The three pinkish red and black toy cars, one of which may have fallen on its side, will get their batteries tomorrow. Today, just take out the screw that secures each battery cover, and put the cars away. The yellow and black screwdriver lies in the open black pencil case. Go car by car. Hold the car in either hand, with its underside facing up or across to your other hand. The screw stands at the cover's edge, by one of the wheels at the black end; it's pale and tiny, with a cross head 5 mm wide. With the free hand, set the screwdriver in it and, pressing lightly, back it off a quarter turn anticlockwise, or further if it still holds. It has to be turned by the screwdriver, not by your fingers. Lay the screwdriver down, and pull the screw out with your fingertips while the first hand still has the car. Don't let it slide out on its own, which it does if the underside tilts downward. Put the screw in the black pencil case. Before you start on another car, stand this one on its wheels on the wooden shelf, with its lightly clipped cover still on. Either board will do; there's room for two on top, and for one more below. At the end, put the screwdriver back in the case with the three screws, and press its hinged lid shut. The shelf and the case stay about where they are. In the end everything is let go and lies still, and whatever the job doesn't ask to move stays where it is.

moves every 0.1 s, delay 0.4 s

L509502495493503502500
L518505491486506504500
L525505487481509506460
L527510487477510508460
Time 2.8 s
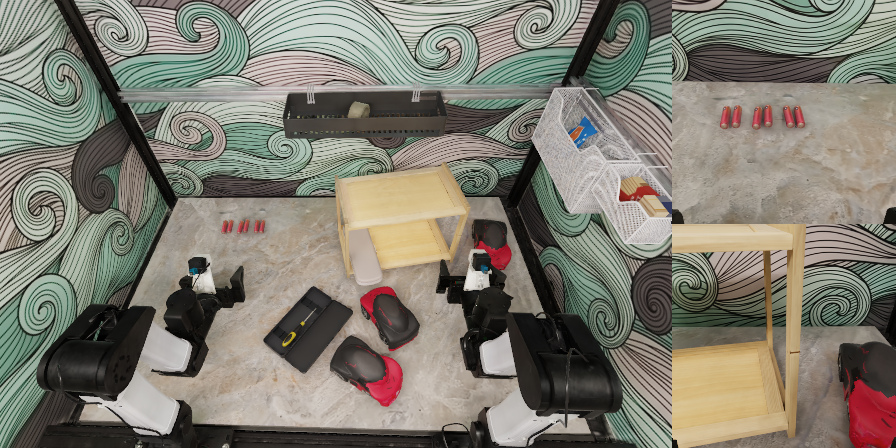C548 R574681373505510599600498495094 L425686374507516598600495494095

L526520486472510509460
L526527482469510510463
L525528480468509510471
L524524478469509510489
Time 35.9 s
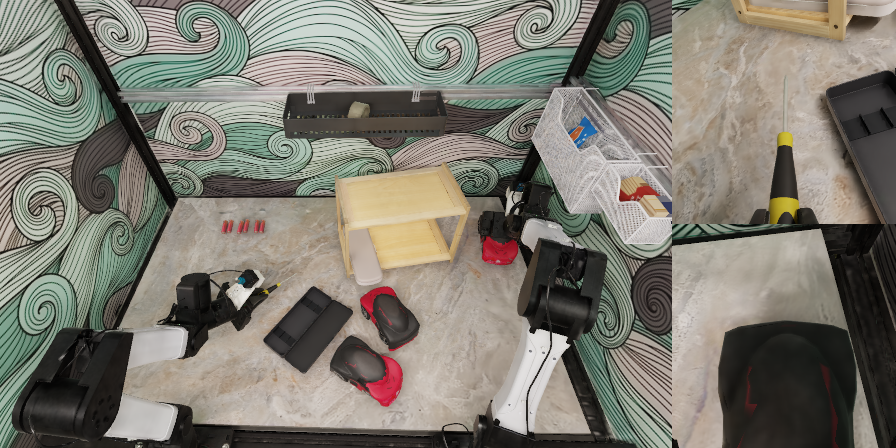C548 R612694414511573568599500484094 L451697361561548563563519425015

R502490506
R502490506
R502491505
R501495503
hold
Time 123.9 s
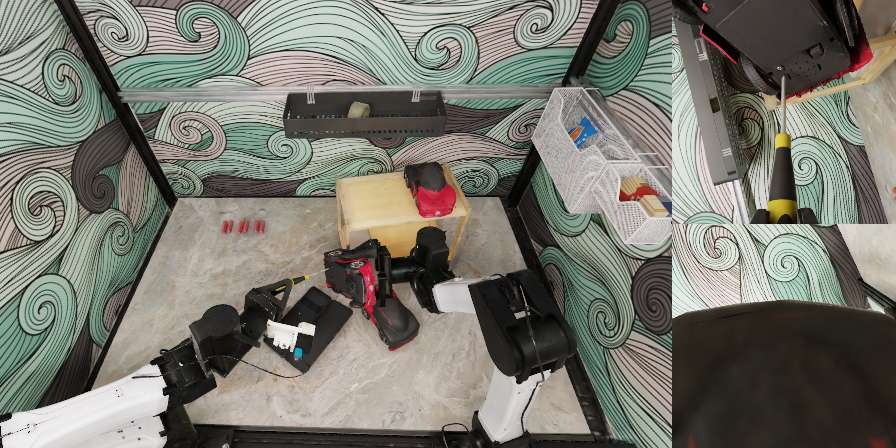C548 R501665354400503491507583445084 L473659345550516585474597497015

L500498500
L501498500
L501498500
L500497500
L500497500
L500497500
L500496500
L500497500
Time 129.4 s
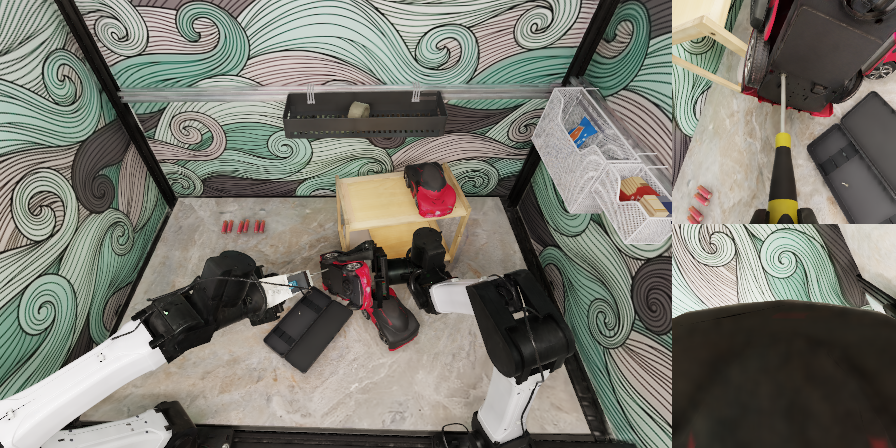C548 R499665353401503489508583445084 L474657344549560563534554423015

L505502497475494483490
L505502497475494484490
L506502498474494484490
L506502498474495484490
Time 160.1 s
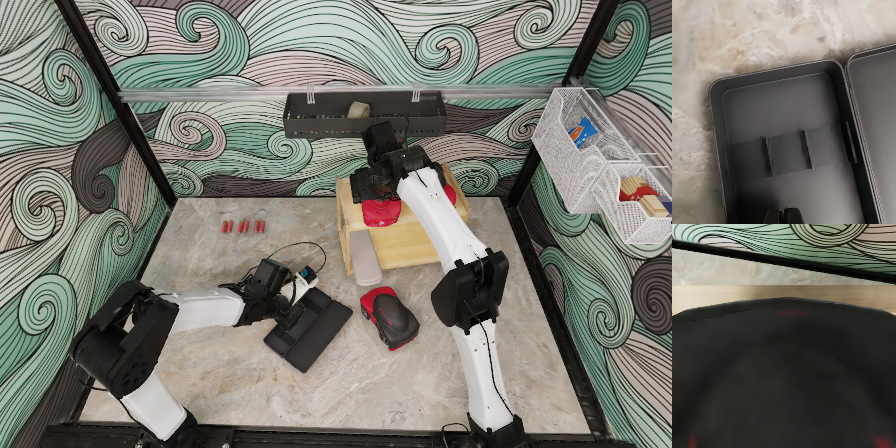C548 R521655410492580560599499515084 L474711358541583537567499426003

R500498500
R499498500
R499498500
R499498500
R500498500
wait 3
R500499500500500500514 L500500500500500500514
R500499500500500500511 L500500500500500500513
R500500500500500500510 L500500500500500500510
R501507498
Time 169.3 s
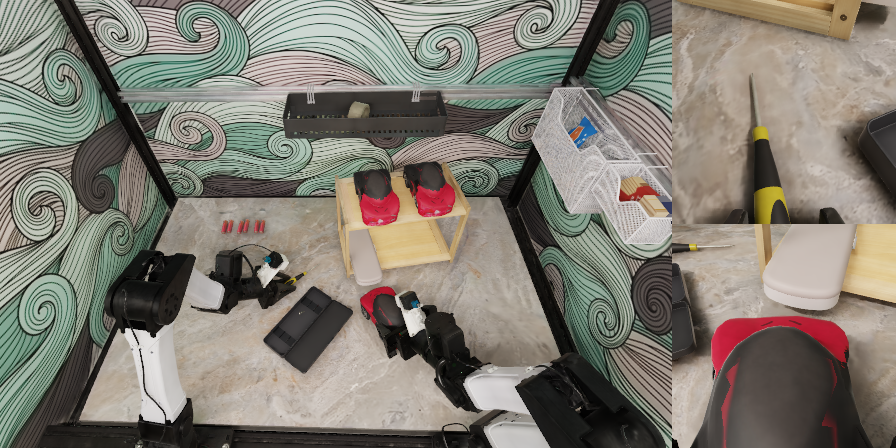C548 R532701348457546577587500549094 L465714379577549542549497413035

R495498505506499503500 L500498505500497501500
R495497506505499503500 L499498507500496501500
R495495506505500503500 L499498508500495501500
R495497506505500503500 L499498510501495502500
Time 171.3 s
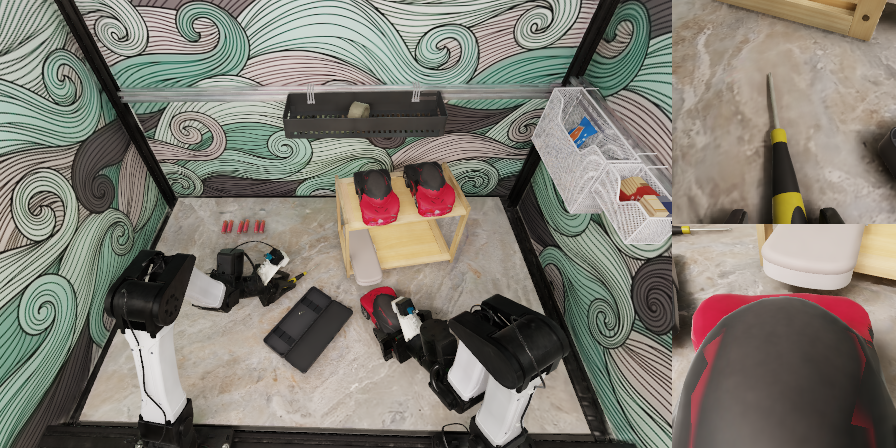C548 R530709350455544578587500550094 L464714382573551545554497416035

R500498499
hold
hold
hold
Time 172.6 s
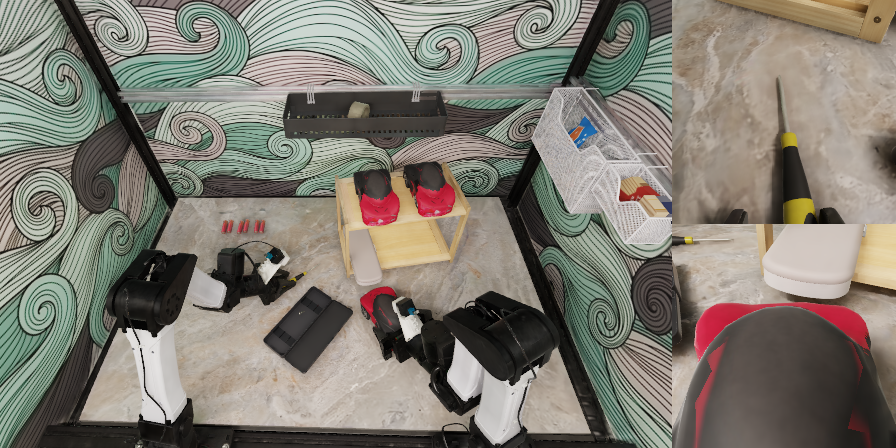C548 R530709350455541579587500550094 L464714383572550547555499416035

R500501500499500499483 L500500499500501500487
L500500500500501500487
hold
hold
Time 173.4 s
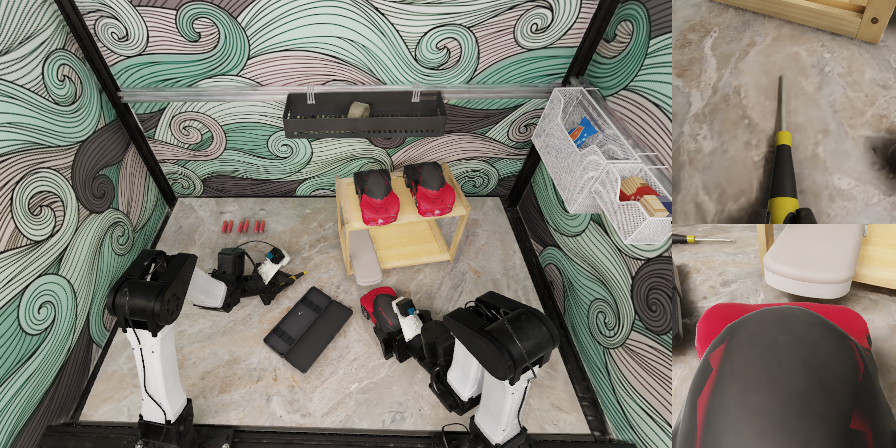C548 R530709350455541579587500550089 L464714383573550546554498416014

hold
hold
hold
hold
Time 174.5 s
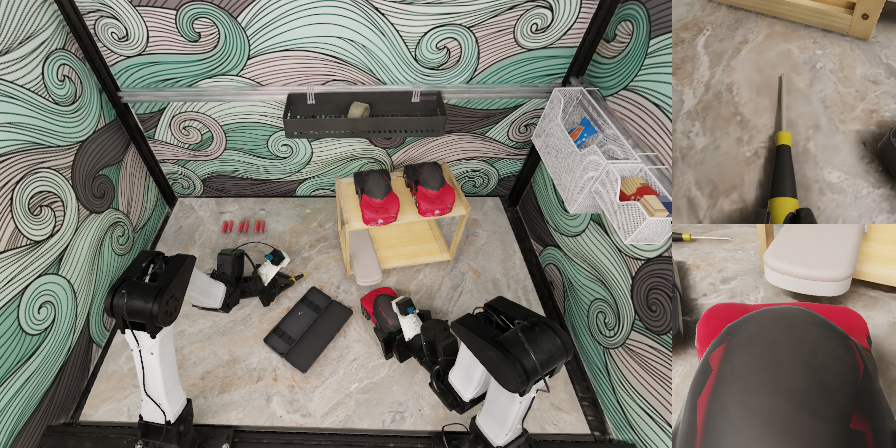C548 R530708349455544578587500550089 L464714380573551545553499415014

R500468497500500501490 L483473483515500514490
R495471500495499508490 L483475483515499514490
R490472502492498515490 L483475483515499514490
R486474501489497520490 L484476482515499514490
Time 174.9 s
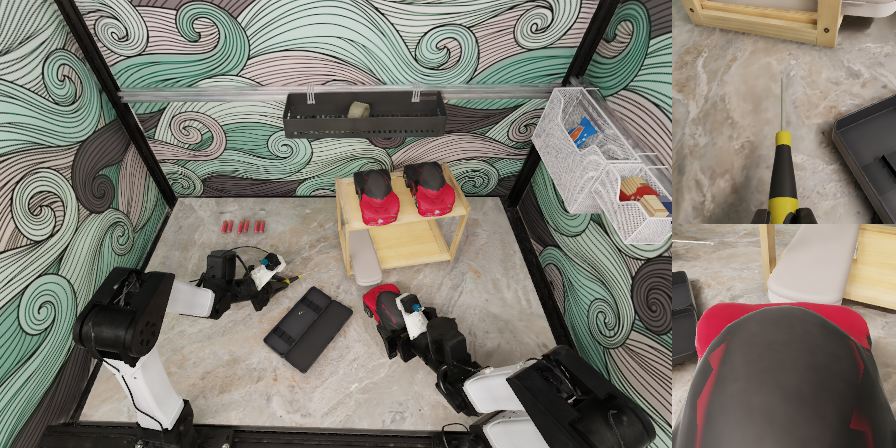C548 R532698346455542579587500550089 L461703373570552549549514414014

R484473501489497524490 L485477482515499514490
R481467502490497527490 L487477480515500514490
R479461504492498529490 L488478480514499514490
R477457504492498529490 L491479478514500514490
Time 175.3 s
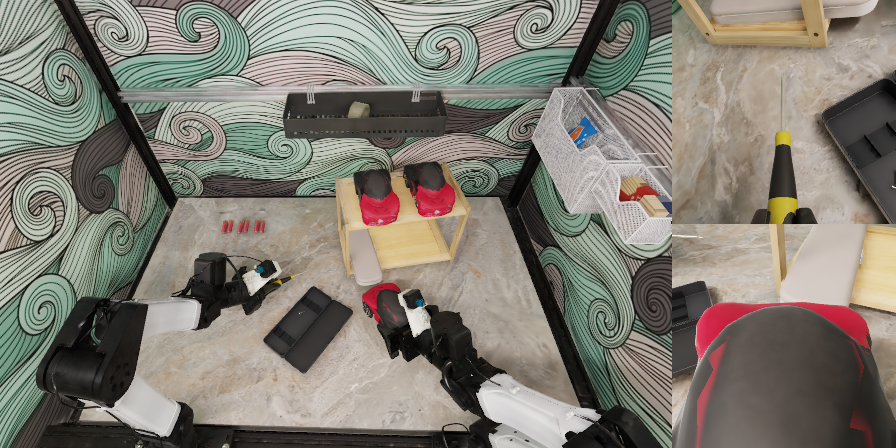C548 R531695344451548573586510551089 L458695367565552555545531417014

R476455505493499529490 L493480477514500515490
R475454505492500529490 L494482476513499515490
R475454505492500529490 L494482477513499515490
R474454505491500528490 L495483477513498514490
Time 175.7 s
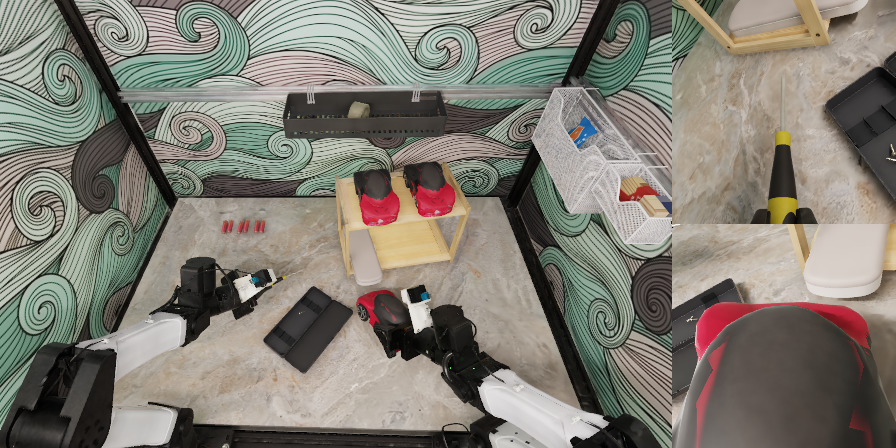C548 R527693341441549564581536546089 L455687361560551562539549422014

R472454504490500528490 L495485477512498514490
R471455506489500527490 L496487476512497514490
R471456507488501526490 L495486477512497514490
R470456511487501525490 L495487478513496514490
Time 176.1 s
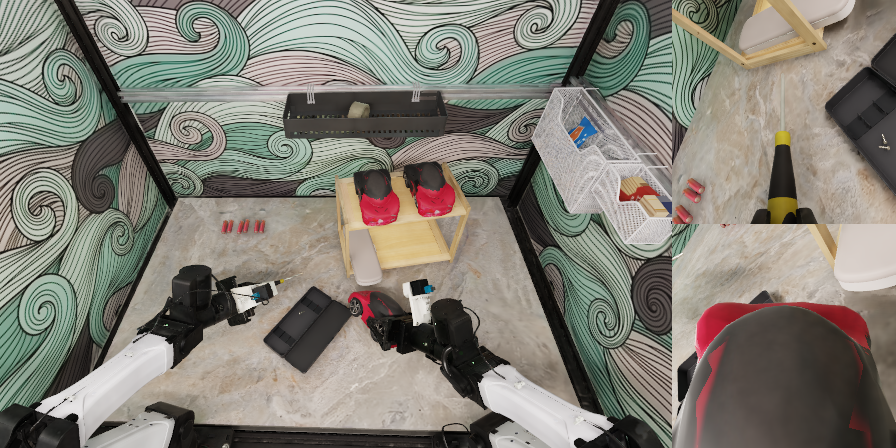C548 R522688340433546558572560536089 L455679354556549567529564429014

R469455514487501524490 L494487480513495514490
R469456519487502523490 L494485481514495514490
R470458522486502523490 L493484482514494514490
R472461525486502522490 L493480483515494513490
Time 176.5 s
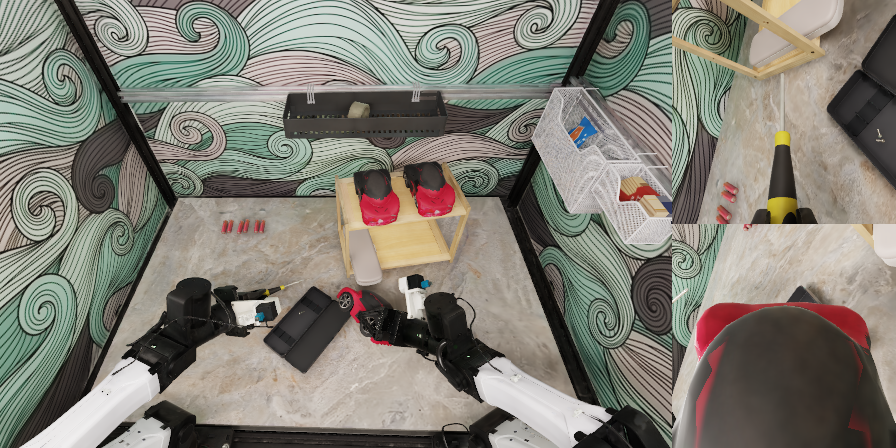C548 R516684339426543552561576523089 L458673347553546571519575436014

R473462527486501522490 L493476484516493512490
R475462530487501522490 L493470487517493511490
R476463532487501523490 L493466488518492510490
R478464533487502523490 L498469496518491509490
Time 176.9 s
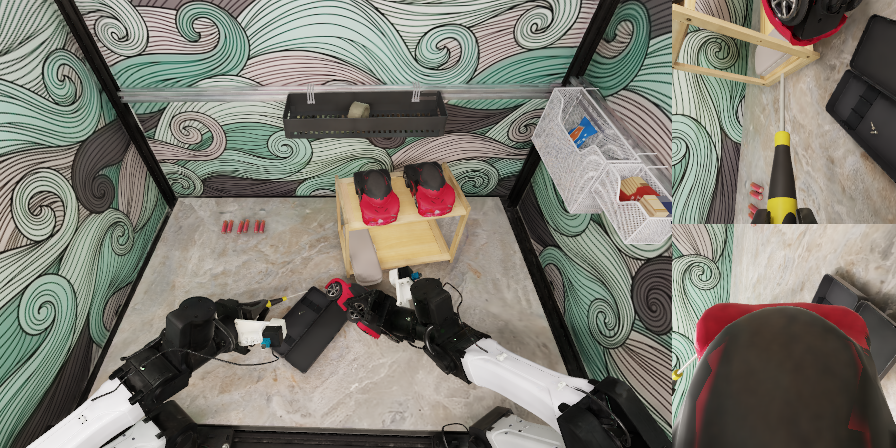C548 R508681343422543545548588499089 L461670336550545574503585447014

R480465534488502523490 L502472502519491508490
R481464532489502522490 L505478511517490506490
R483464530491502520490 L506479514515491502490
R485465526494501518490 L506475515514492497490
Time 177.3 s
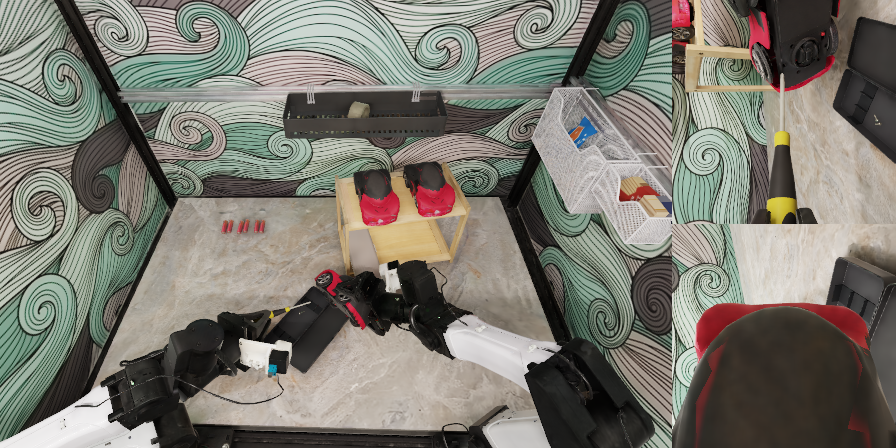C548 R501680350418543537535590475089 L464665329548541577489591459014

R487466523498501516490 L506475514512494494490
R489468521500500515490 L505477512510495492490
R491470520501500513490 L505480511508496492490
R492470520502500512490 L504483510507496493490
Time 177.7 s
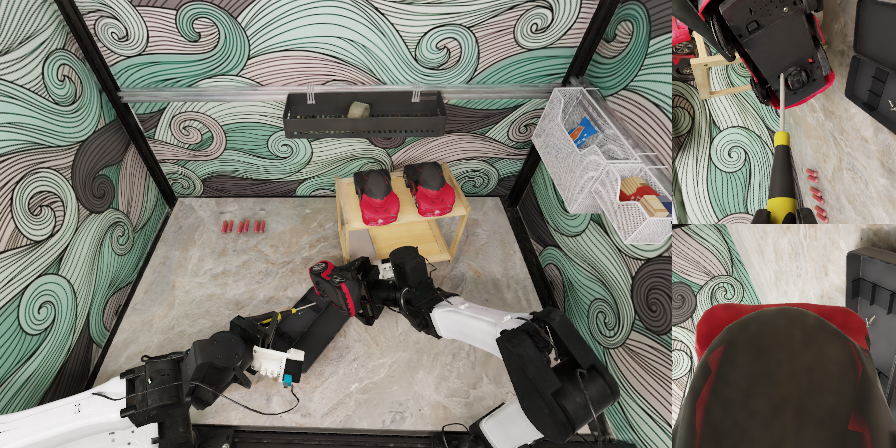C548 R497679356414539533523587456089 L467666330541539583476592468014

R492469520503500512490 L504485510506496493490
R492470519504500512490 L503486510506496493490
R493471517506500511490 L500485509506495493490
R495472515508500509490 L498485507505496492490
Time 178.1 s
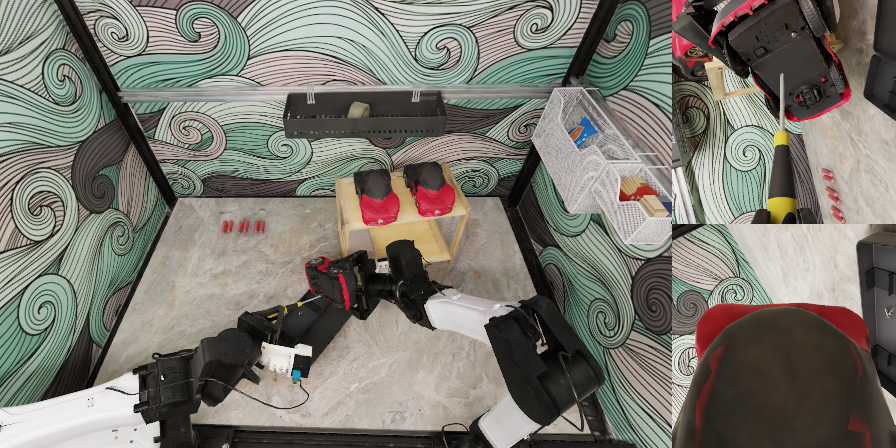C548 R495679358413538531517583447089 L470664332541536584476593472014

R496471514509499508490 L496484506505496492490
R496471513510499508490 L495485505505495492490
R496472513511499508490 L495486505504496493490
R497473513510499507490 L495487504504496493490
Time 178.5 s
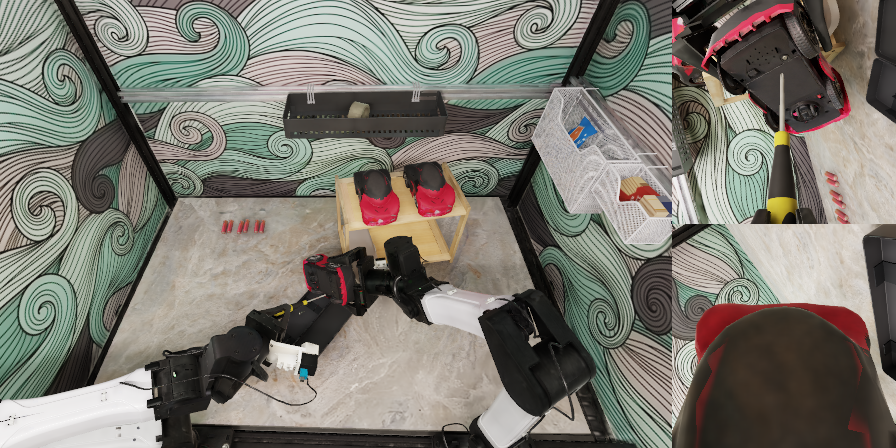C548 R494678360412536530512580441089 L473665334541535584474593473014

R497475512510499506490 L495489504503496494490
R497479509509499505490 L496493503502497496490
R497486504507499504490 L497498502501498498490
R498494501504500502490
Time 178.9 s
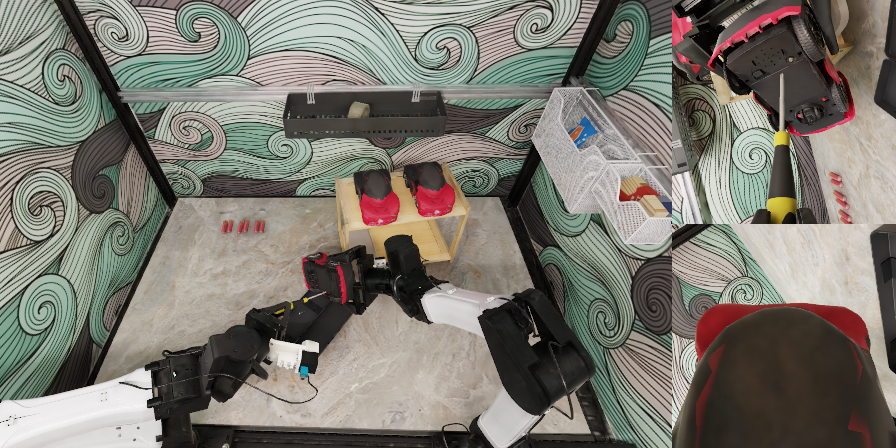C548 R494677361411534530511580442089 L473664334541533585476594475014

R500498501
hold
R500503499
R501503499
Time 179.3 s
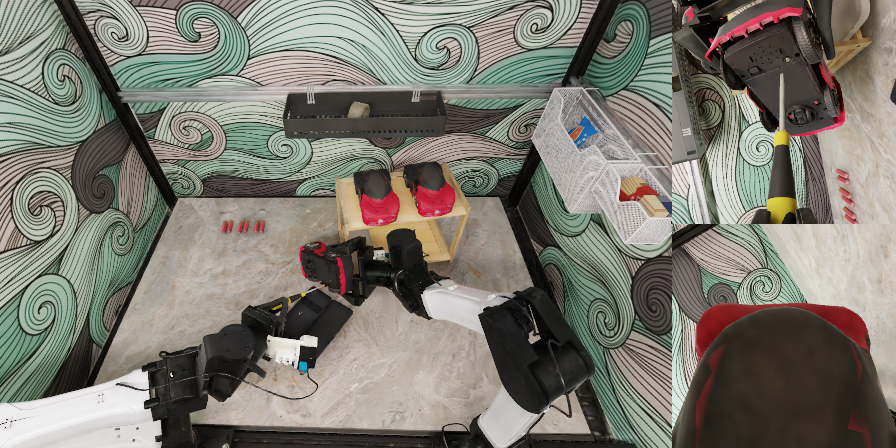C548 R493671364409528532508585448089 L472661335540529587481595477014

R501503499
R501503500
R501503499
R501503499
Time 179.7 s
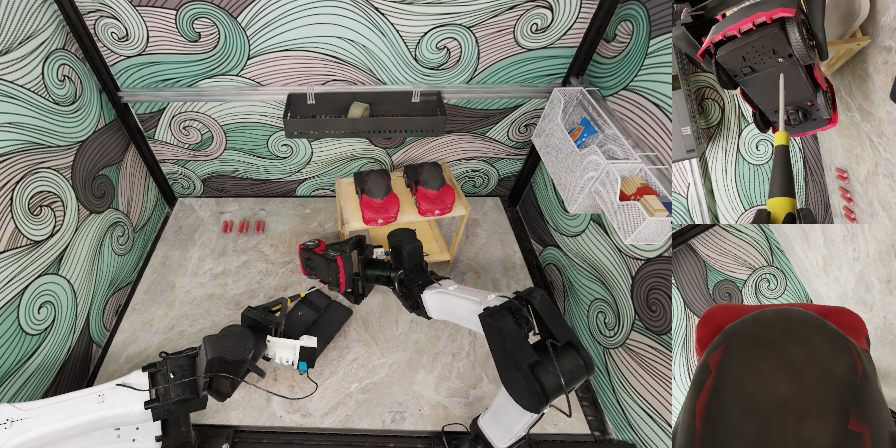C548 R493670364409526532507586449089 L471661335539529587481595477014

R501503500
R501503500
R501503499
R501503499
R501502499
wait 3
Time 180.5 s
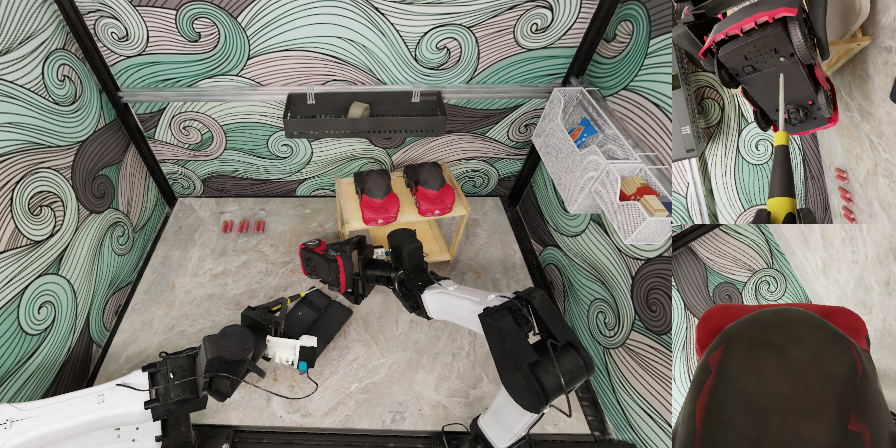C548 R493671364409527533507586449089 L471661335539529587481595476014

R499500499 L502502501500499500490
R497500497500499500490 L504504503500498500490
R496500497 L505506505501497501490
R496499497500498500490 L506505506501496500490
R496500496 L505504505502496500490
R496499496 L503501503502497499490
R496499496 L501498502502497498490
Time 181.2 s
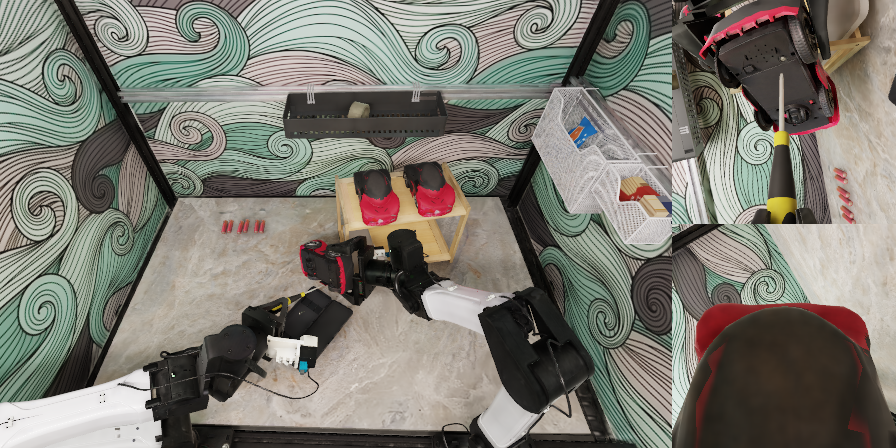C548 R493671364409527533507585449089 L472662336538530587481595476014

R496499496 L501498501
R496499497
R497499497
R497499498
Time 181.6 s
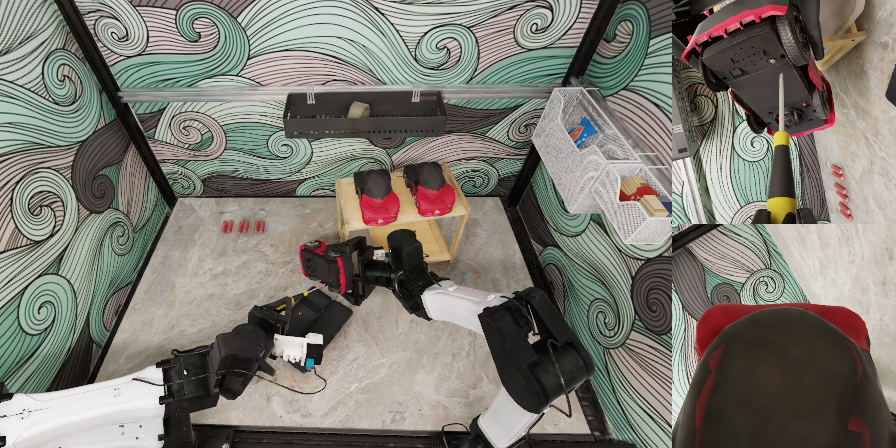C548 R493671364409527533507585448089 L473664337535530589481595476014

R498499499
hold
hold
hold
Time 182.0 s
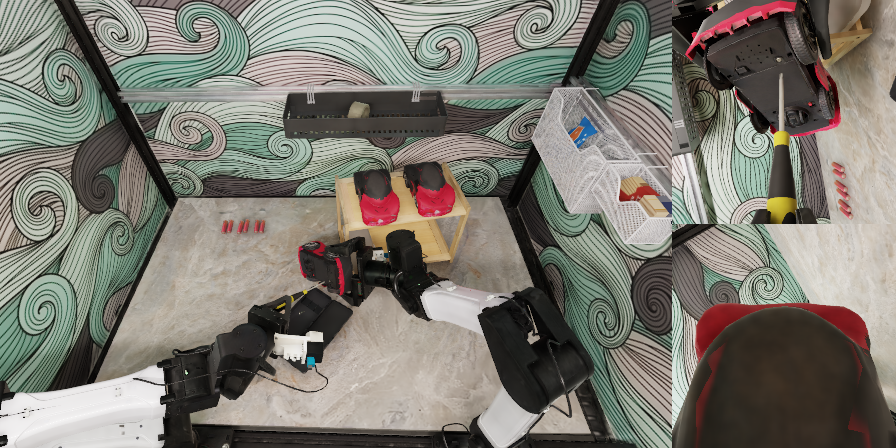C548 R492671363409527532507585448089 L473664338534529589482595476014

hold
L500502499500501501490
L501503497
L501502498
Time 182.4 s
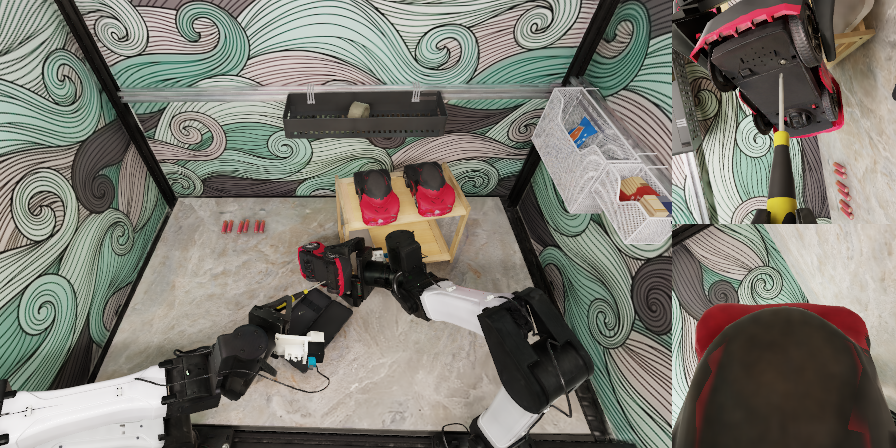C548 R492671363409527532508585448089 L473663337534528590482596477014

hold
hold
hold
R498499498
R495499496501499500490
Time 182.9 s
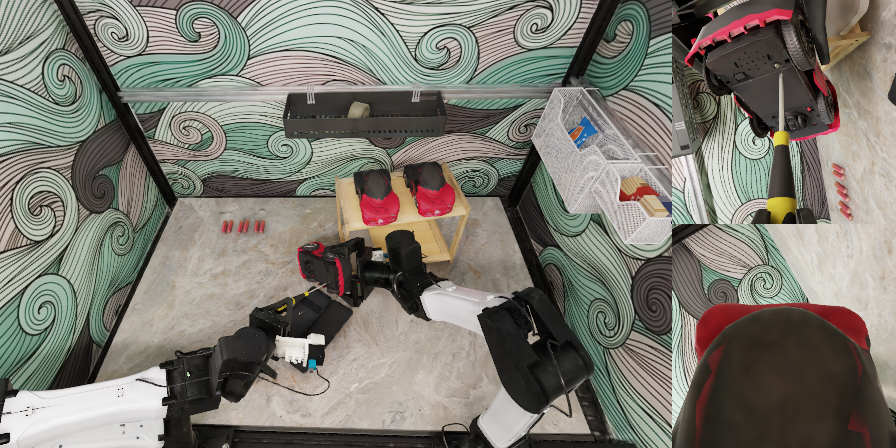C548 R492671363409527531508585448089 L473664337535529589481595477014

R494499495501498500490
R494499495
R496499497
R496499497
R497499497
R497499497
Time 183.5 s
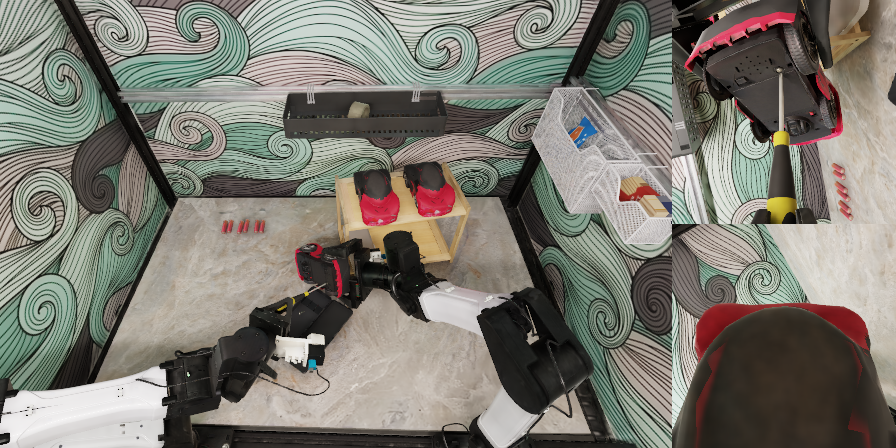C548 R491671362409527530508585448089 L473664337535529589481595477014

R497499497
R497498497
R497498497
R498498497
R498498497
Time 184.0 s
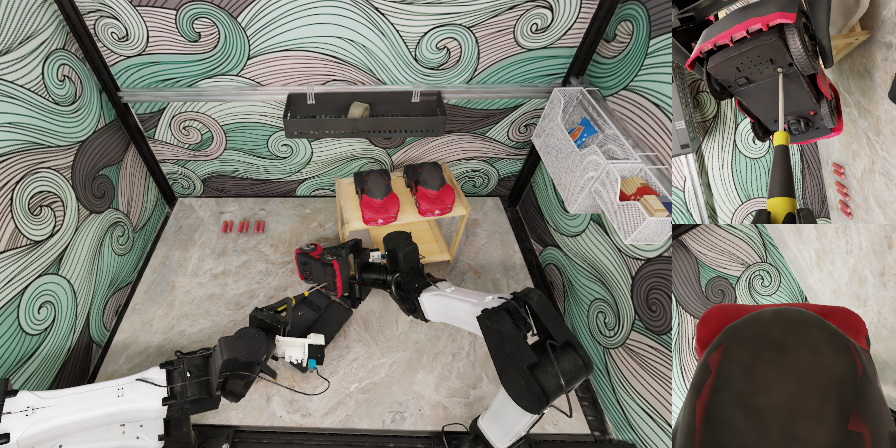C548 R491671362409528531508585448089 L473664337534529589481595477014

R498498497
R498498497
R499498497
R499498497
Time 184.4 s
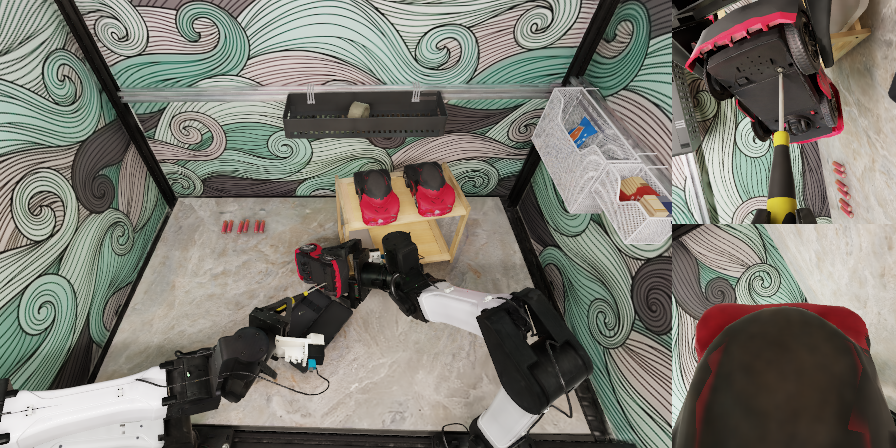C548 R491671362409528531509585449089 L473664337534529590481595477014

R499499498
R499499498
R499499498
R499499498
R499499498
R499499498
R499499498
R501499500
R504499502500500501490
R506499504
R507499506499501501490
R507500506 L501500499
R506500506
R506500506
R506500506
R506500506
R506500506
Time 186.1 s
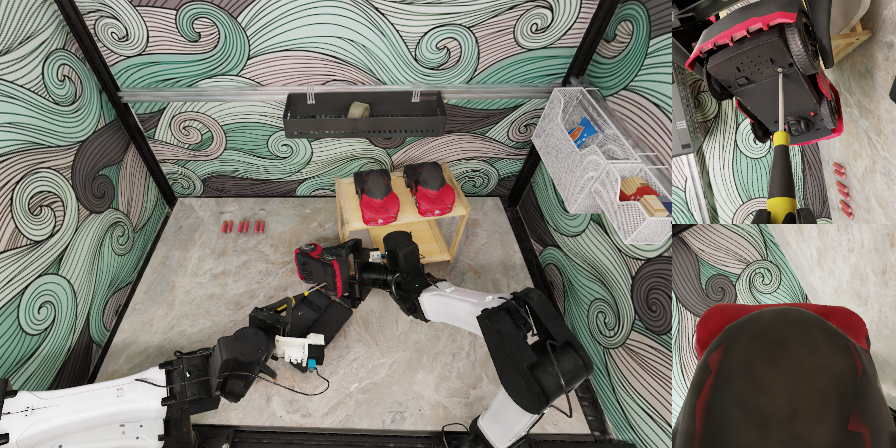C548 R491671362409527530509586449089 L473664337535528589481595477014

R505500506
R505501506
R504501506500503499490
R504501506500503499490
R503501506500503499490
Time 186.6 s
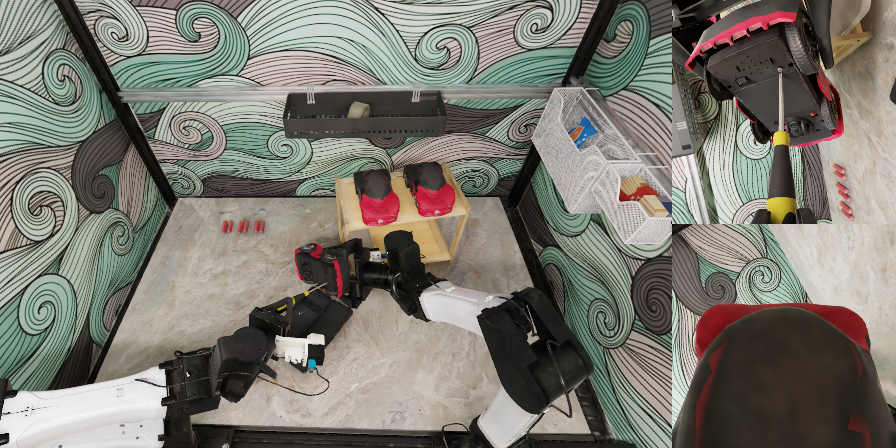C548 R491671362408527529509585449089 L474664337535528589482596477014

R503501505500503499490
R502501504
R502501504
R501501504
R501501504
R501501503
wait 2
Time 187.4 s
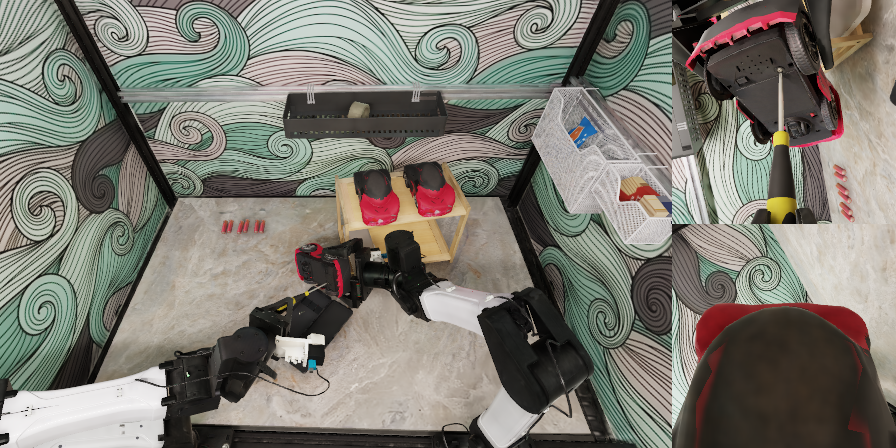C548 R491671362408527529508585449089 L474664337536528589482596477014

hold
hold
hold
hold
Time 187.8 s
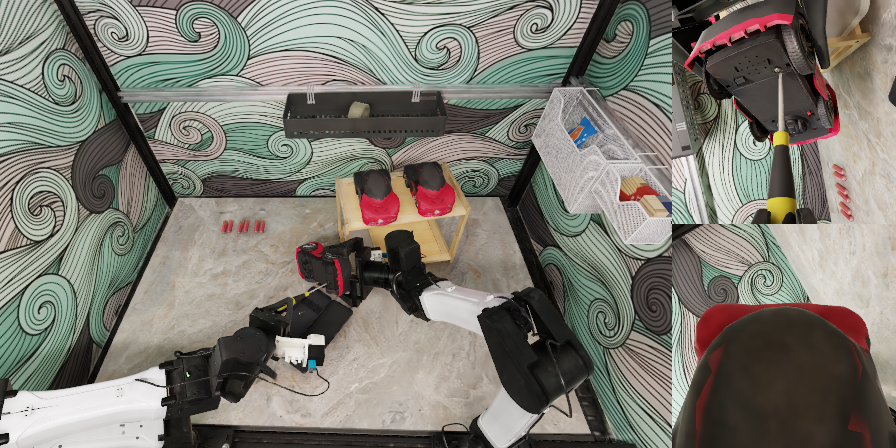C548 R492671363409527531508586449089 L473664337535529589481595477014

L500499501
L500499501
L500499501
L500498501
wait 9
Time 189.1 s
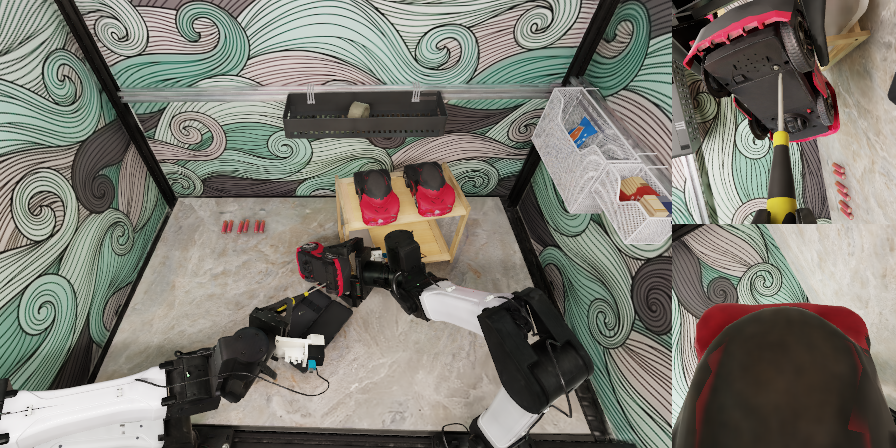C548 R492671363409527531508585449089 L473664337535529589481595477014

hold
R498500498
R496500495500499500490
R494500493500498500490
R494500494
R494500494
R495500495
R496500496
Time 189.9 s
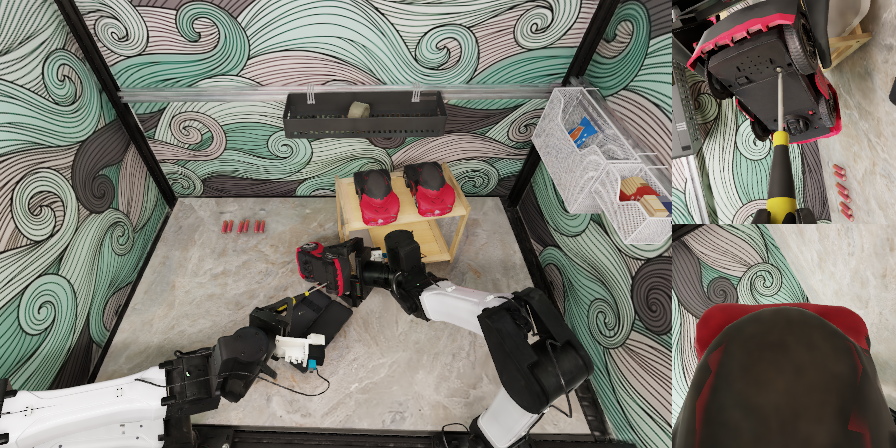C548 R491671362409527531508585449089 L474664337535529589481595477014

R497500497
R497500497
R497500497
R497500497
R498500497
R498500497
R499500497
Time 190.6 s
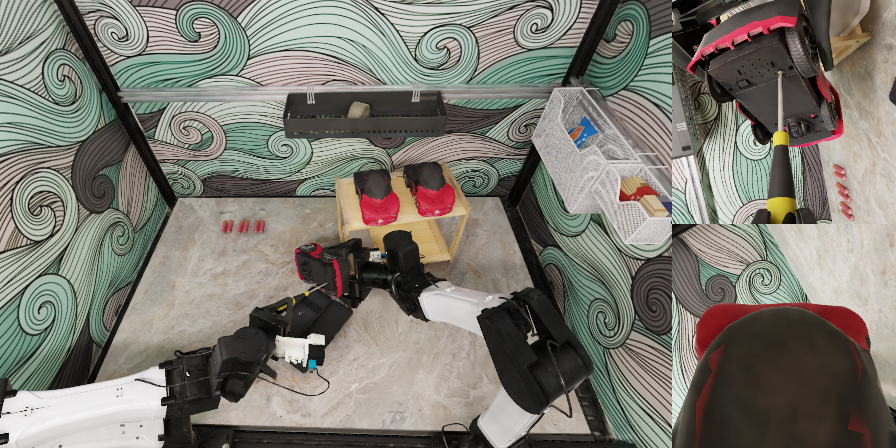C548 R491671362409527530509585449089 L474664337535529589481595477014

R499499497
R499499497
R499500497
R499500497
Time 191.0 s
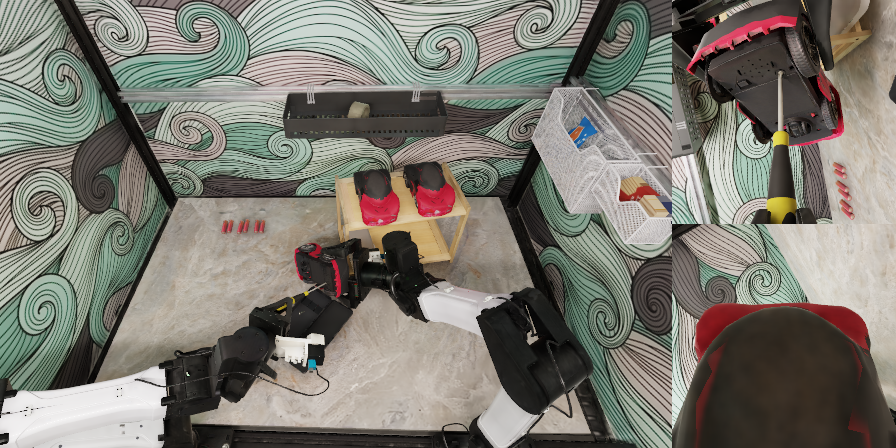C548 R490671362409528531508585449089 L473664337535529589481595477014

R499500497
R499500497
R499500498
R499500498
R500500498
R500500498
R499500498
R500500498
R499499498
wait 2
L500500501493498494490
L501500501487496489490
L501501501482494484490
L502502501479492482490
L502502500477491480490
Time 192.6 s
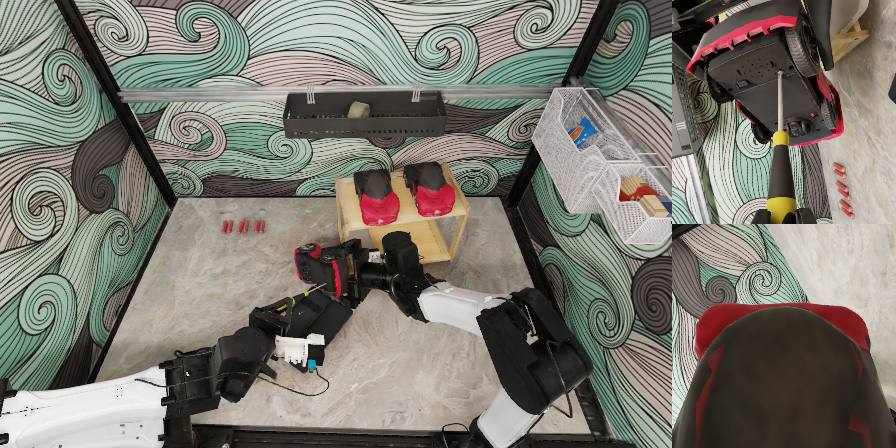C548 R490671362409527531508585449089 L473664337535529589481595476014

L503503500476491479490
R499500498 L502503499476491478490
R499500497 L503504499476491478490
R499500497 L503504499477491479490
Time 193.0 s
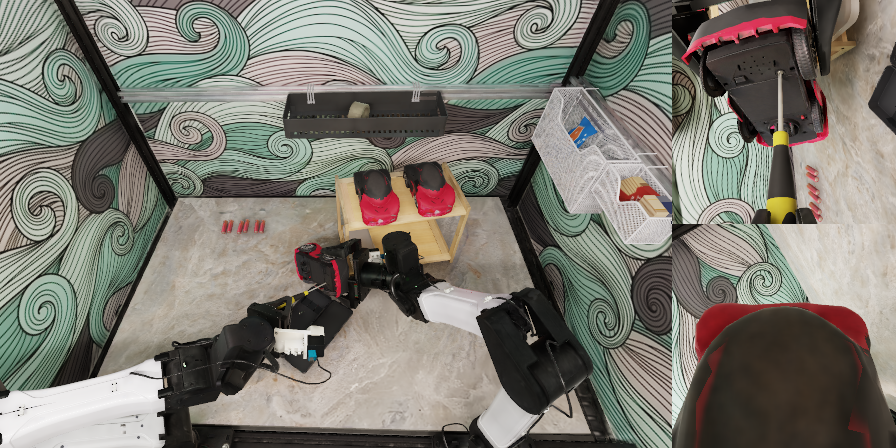C548 R490671362409527531508586449089 L473663337533541585494591459014

R499500497 L503503498476491479490
R499500497 L503503498476491479490
R499500498 L503503498476491479490
R500500498 L504504498476491480490
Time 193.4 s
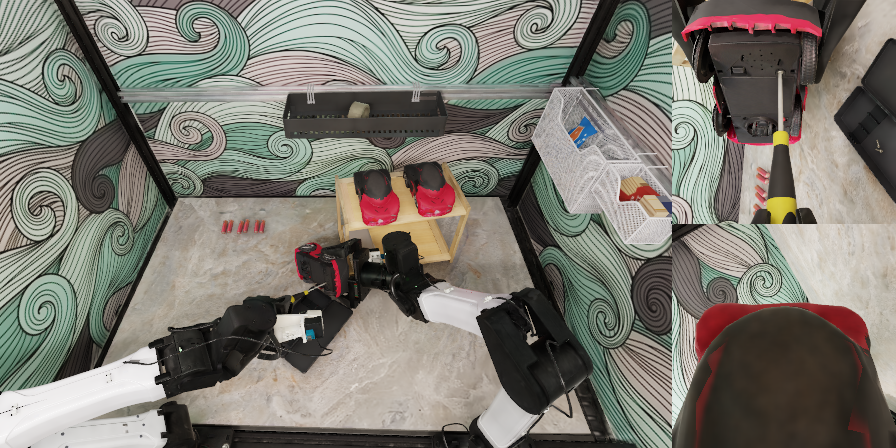C548 R490671362409527531508586449089 L473663337535551578512580442014

L505503498476491480490
L505503498477491481490
L505503498477491481490
L504503498477491481490
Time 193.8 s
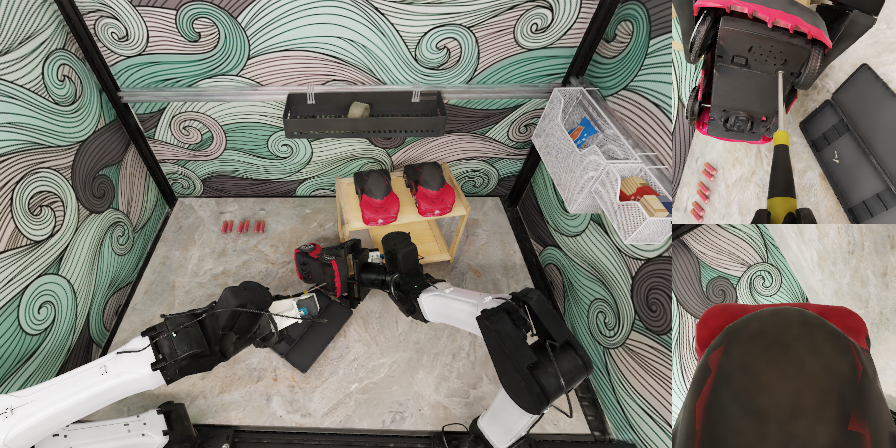C548 R490671362409527531508586449089 L473663337539561569531561427014

L504503499476491481490
L504502499476492481490
L505502499477492481490
L505502499477492481490
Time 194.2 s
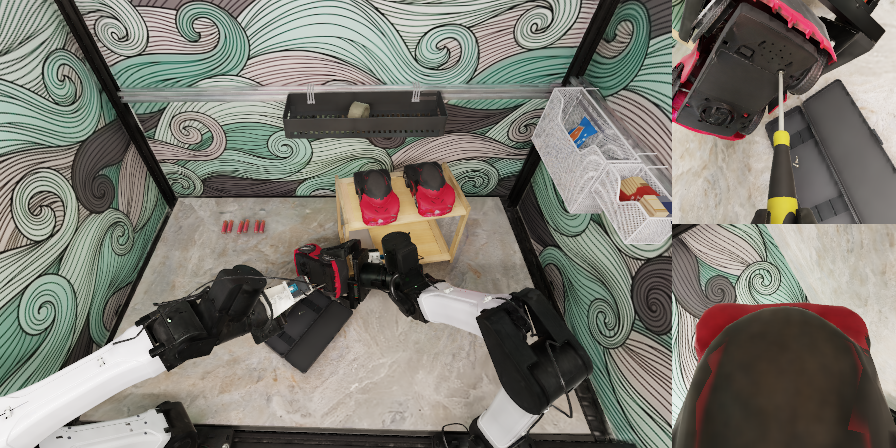C548 R490671362409527531509585449089 L473663337545568558547537420014

L505502499477492481490
L505501500477492482490
L505501500477492482490
L505501500477492482490
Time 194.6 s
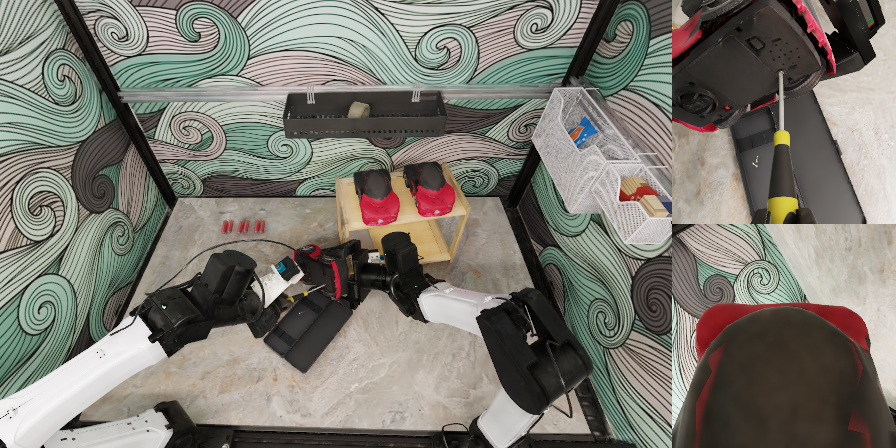C548 R490672361409528530509585448089 L473663337554571545560505420014

L505501500477492482490
L505501500477492482490
L505501500477492481490
L505501500477493481490
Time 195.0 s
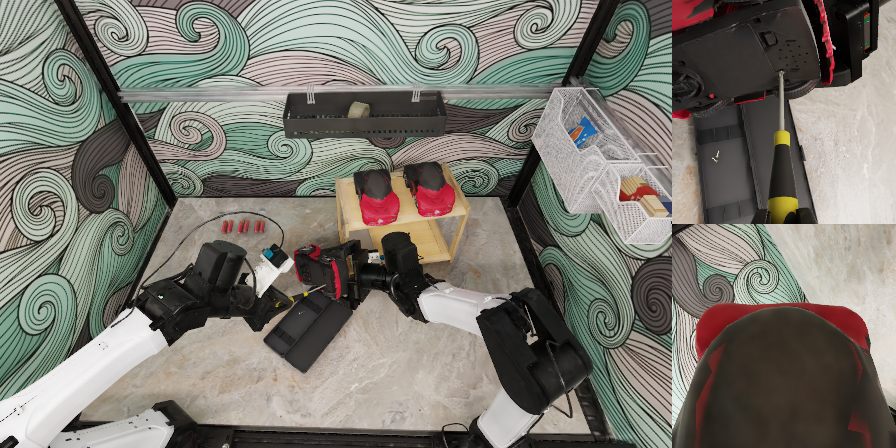C548 R490672361409528530509585448089 L473663337563570534565477428014

L505502500477493481490
R500501502 L505503501478493481490
R500501502 L505503501478493481490
R500501502 L505503502478493481490
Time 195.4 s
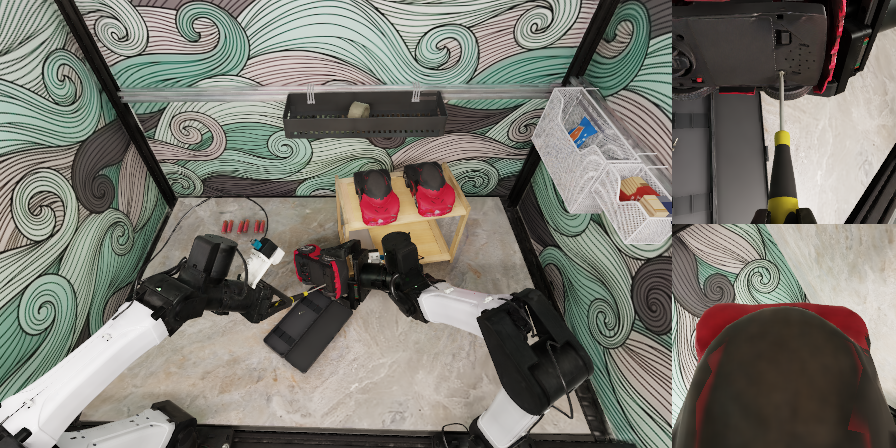C548 R490671361408527530509585449089 L473662337571566526565453440014

R500501502 L505503502478493481490
R500501502 L505503502478493481490
R500501502 L505503502479493481490
L505502502479494481490
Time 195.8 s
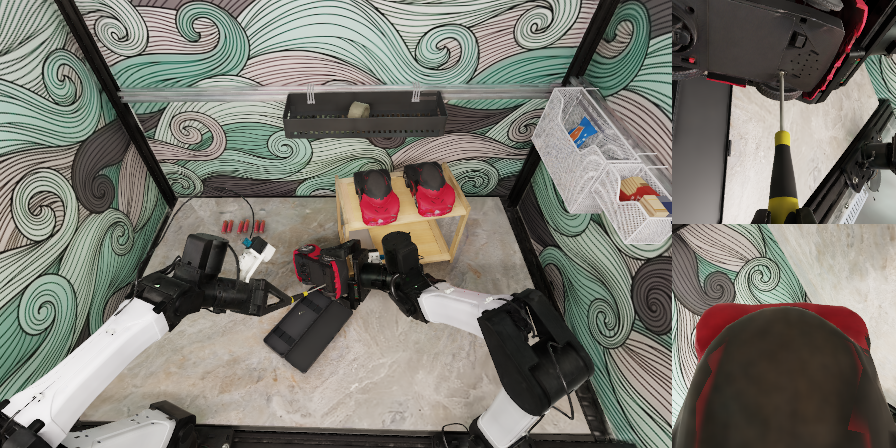C548 R490671361408527529509585449089 L473662337581556518558428462014

L504502501479494481490
L504502501478494481490
R498501500 L504501501478494481490
R498501499 L503501500478493481490
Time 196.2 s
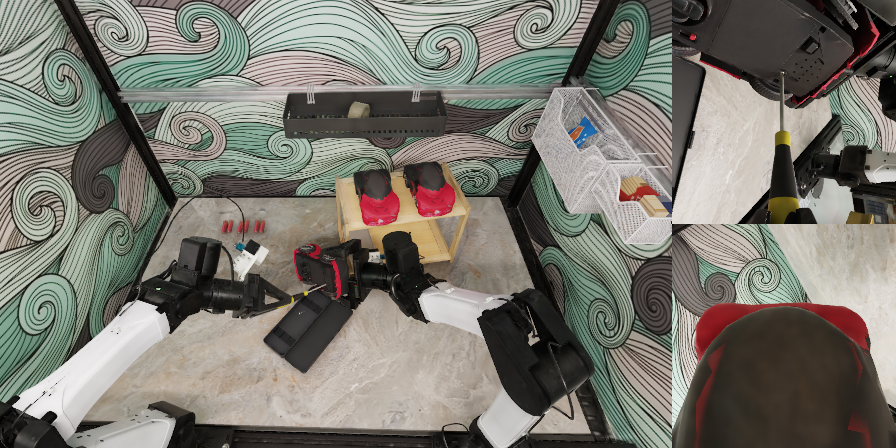C548 R491671361409527530508585449089 L473662337588544515547413484014

R497501498 L503500500478493481490
R497501497 L502500500484495486490
R497501497 L502499501490497492490
R497501497 L498498497495499496490
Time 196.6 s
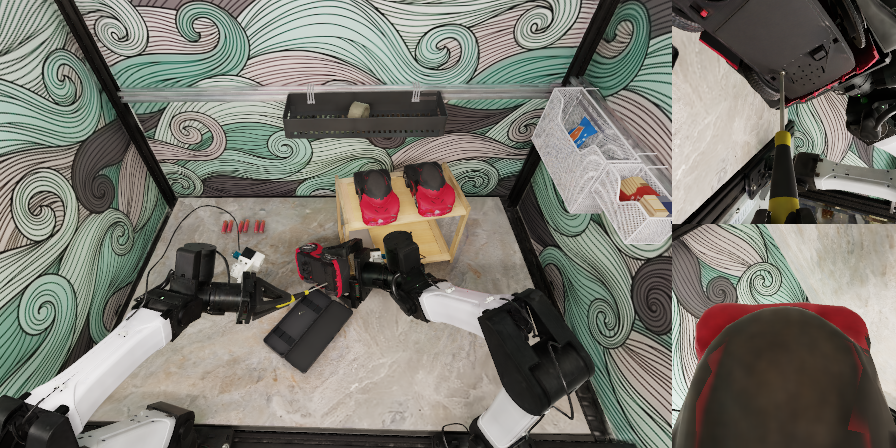C548 R491671362409527531508585448089 L473662338593533514532405505014

R496501497 L495498494
R496501497 L494498492
R497503498 L493499490
R500505499 L493500490
